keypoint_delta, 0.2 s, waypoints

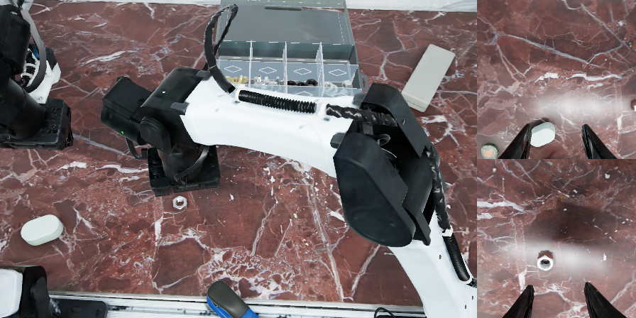R -84 636 345, -4 99 14, 99 2 16, 48. L -291 565 386, 2 96 28, 100 0 -5, 49. Camera 708, 0 85 53, 100 0 0

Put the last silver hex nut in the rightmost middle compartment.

R477529490505503503515498498 L500500500504501499495501500
